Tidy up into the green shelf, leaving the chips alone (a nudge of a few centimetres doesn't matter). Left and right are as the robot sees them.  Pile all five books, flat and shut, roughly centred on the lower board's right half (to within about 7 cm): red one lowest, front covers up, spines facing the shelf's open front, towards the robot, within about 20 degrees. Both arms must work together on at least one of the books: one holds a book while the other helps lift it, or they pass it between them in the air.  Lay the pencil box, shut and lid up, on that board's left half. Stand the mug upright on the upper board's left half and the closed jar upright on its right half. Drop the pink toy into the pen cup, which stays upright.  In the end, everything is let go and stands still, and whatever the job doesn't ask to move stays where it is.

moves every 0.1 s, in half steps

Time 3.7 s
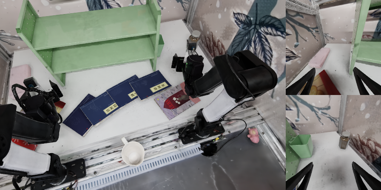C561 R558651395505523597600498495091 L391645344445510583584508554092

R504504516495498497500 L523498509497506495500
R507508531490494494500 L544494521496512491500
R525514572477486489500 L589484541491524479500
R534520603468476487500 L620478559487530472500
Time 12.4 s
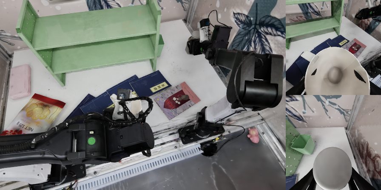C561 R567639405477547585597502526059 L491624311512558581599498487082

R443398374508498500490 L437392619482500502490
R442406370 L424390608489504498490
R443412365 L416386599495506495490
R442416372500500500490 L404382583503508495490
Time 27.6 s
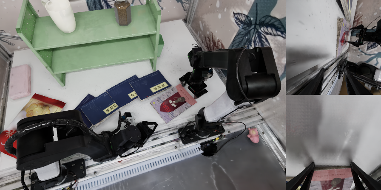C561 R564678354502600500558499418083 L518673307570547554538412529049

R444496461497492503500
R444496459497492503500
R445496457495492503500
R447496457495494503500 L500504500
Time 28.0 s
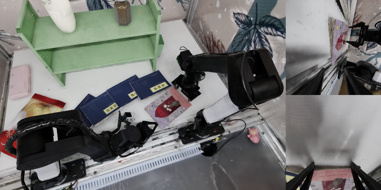C561 R555678351502600501564500423083 L518673307570547554537412528049

R449496454495494503500 L498504500
R450496452495494503500 L498504500
R455496455495494503500
R460496458494496501500
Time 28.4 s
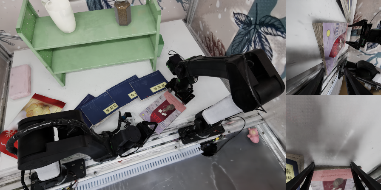C561 R548678346503600503568500427083 L518673307570547554537412528049

R467496462492498502500
R466496460491496504500
R462498457488496511500
R459498456485496514500
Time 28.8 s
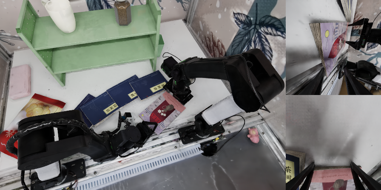C561 R547678346510599508569499427083 L518673307570547554537412528049

R461498456481496517500
R463500455480496519500
R463500455480496519500
R465500455478496519500
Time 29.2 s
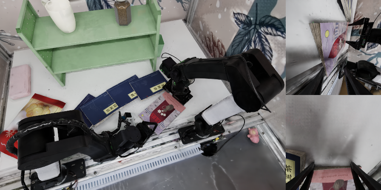C561 R547677347511599509569499428083 L518673307570547554537412528049

R465500455478496519500
R465500455478496521500
R465500455478496521500
R465500455478496521500
R465500455478496521500 L500496498503500495492
R465500455478496521500 L499492496506500492492
R465500455478496521500 L497482497511500485479
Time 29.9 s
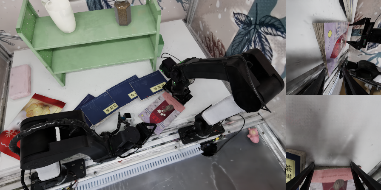C561 R546677346510599509569499428083 L517675306570547554537412528038

R465500455478496519500 L495470497517498478483
R467500456480498519500 L498456498522498470476
R472500459481498517500 L503440503525498466485
R475500463481498517500 L506434509525496466489
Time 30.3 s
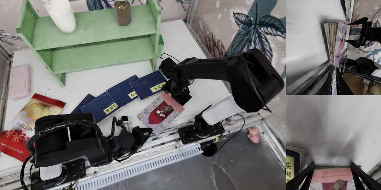C561 R545678345508599508570500428083 L514675304573540555532408523009

R477500464481498515500 L509436510522496468500
R487486468483498514489 L511442512519496473493
R494472475483498514489 L511446512514496478500
R511446485483500516477 L505434511516496478500
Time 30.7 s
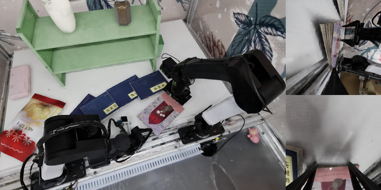C561 R545677343506600503569498428069 L515672304576531557525405518000

R525422501487498513483 L497428507516496478500
R534412515494498508487 L478410513516498478500
R532416513497492503495 L462392523517500476500
R520428499500492500500 L455384555515504474500
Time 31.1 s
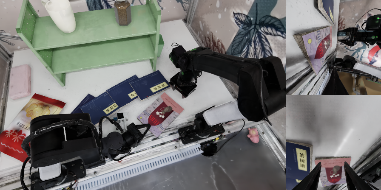C561 R548666346500600501568500426053 L511660308577520561515402513000

R513436493504496501500 L455390580511508477500
R497424497527508508500 L444406595508516482500
R488412503547518516500 L434422591506524488500
R477396505567532532508 L420430573505530495500
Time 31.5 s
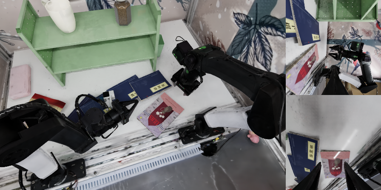C561 R546655345493599515566516426054 L497644329575507565502400508000

R475390508577544542508 L414430554507536496500
R465408518573542549500 L414434526508538498500
R450420534569538552500 L416440509508540500500
R422434565568524546500 L445460486504536501500
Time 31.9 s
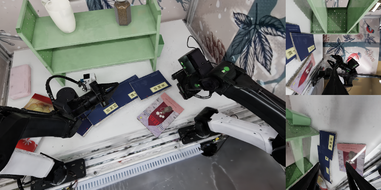C561 R539643344474583549549555432060 L478633340579501561499400503000

R397440587572512539500 L468470477504532501500
R374438588576502536496 L497484470502528502500
R360432577578496538500 L507488476502522502500
R360422550577494542495 L507486484502514502500
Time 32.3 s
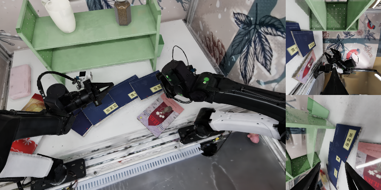C561 R520644350462564566547575454056 L475632338585502553500400504000

R367412530575496549500 L506482488504510501500
R386404503570498556500 L503482493506506501500
R402402485563502560500 L503482495506504501500
R431402468553504564500 L502484498506502501500
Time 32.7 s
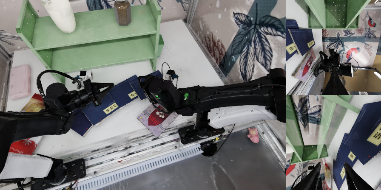C561 R501643346446538575538590481054 L476631337586501551500400503000

R454404459546508566500 L500490498
R482410459535512564500
R499414461524514562500
R511420477516514554500
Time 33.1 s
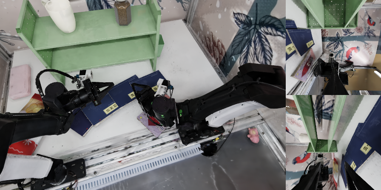C561 R496639336437515576519598497054 L476630336587501550500400501000

R516430490510514545500
R517442504506514534500
R514456507503512522500
R510466508504510516500
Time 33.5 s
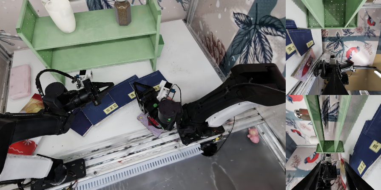C561 R497634335438505579506600499054 L476630336587501550501400501000

R508474506502508510500
R508478506504506507500
R506480507503506505500
R505482505501504506500
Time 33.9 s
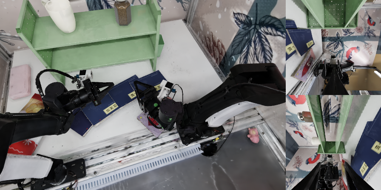C561 R497632335440503580504600500054 L476630336587501550501400501000

R503486503
R500490502
R498494500
R498496500
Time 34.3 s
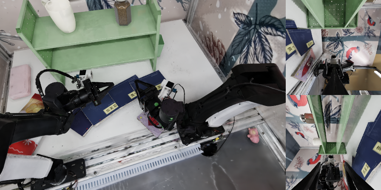C561 R498631336441502581503600500054 L476630336586501550501400501000

R498496500
R498496500
R498498500
R496498499
hold
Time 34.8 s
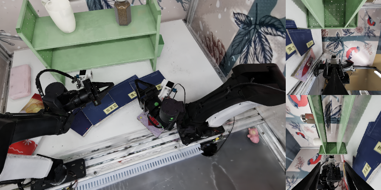C561 R498631336441501581502600500054 L476630336586501550501400501000

hold
hold
R500504500
hold
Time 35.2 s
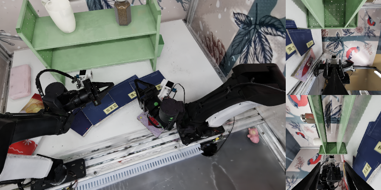C561 R498631336441501581502600500054 L476630336586501550501400501000

hold
hold
hold
R497508513502500489500 L556532485482498504537
R492516528503502477500 L610564471465494510537
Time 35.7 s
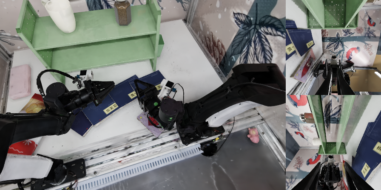C561 R498631337442503581505600500054 L480631335587502550501400503025

R491538561500502447506 L644598439456490522530
R490556584499502422506 L636624430452482533508
R515590595484498401510 L600634424461470546508
R539624590468494388507 L576636417471466554505
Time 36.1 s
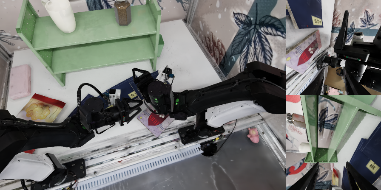C561 R498635353452521585534594495064 L505646317587524543516404521047

R581648568448492389510 L542622423485468553500
R610654549431492395507 L519608438495470548500
R640654511413494407510 L497594470500472537500
R658644483399498418507 L490582490502476526500
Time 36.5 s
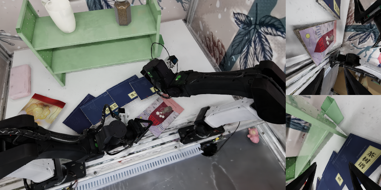C561 R516652366476564573570564467077 L512661304576543548535410526048

R664622436389502437505 L488570503502480516500
R663602404383508453500 L492558508501486506500
R640572378387512470500 L493544506502490500500
R619550366392514484500 L495538503502494498500
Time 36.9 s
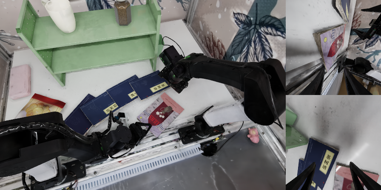C561 R540665359498595532573523436079 L511670305571547552538412528048

R579544379414510493500 L494530501
R551546400436508496500 L496526499
R525554429459502499500 L494520499
R514562452473498498500 L493516497
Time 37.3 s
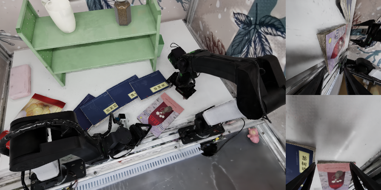C561 R548670348500600504570503428079 L511672305572545553536411527048

R511558467483498498500 L491512498
R506546482492498500500 L489514496
R504528491 L489518496497498507500
R505518493 L489518496497498507500
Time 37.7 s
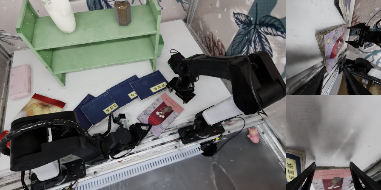C561 R548676346500600501570501429079 L511672305572544553535410527048

R506514490 L491518496497498507500
R507514486493500497500 L491516496497498505500
R509514484493500495500 L493514495
R508514482493500495500 L497508497
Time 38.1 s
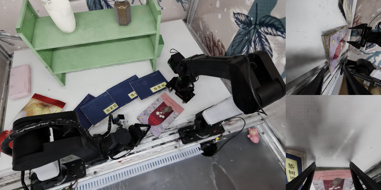C561 R548676347500600501570501429079 L510674305571546554536411528048

R509510484493500497500 L500504498
R506506490
R503502495
R501500496
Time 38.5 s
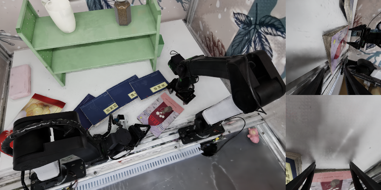C561 R549677345500600500570499429079 L510674305571546554537411528048

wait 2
R493500489
R486498483 L502502500
R478498474
R473496469
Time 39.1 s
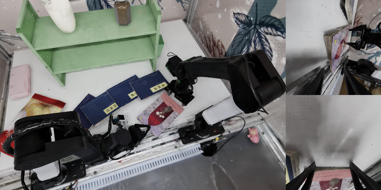C561 R546678343501600499571498430079 L510675305570547553537412528048

R470496468
R470496466500506500500
R472496467500508500500
R475496471500508500500
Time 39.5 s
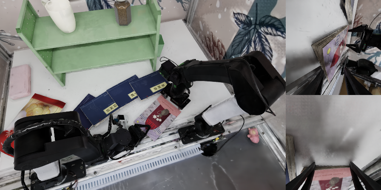C561 R541678338501600499572498431079 L510675305570547554537411528048

R478496474502508500500
R478498474500508500500
R483498477500508500500
R488498482500508502500
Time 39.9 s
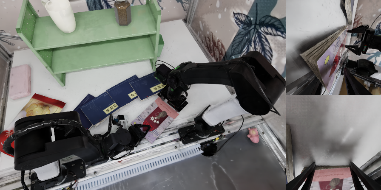C561 R539678336503600500572498430079 L510675305570546554537411528048

R491498486498506502500
R494496491
R494496493
R495496495
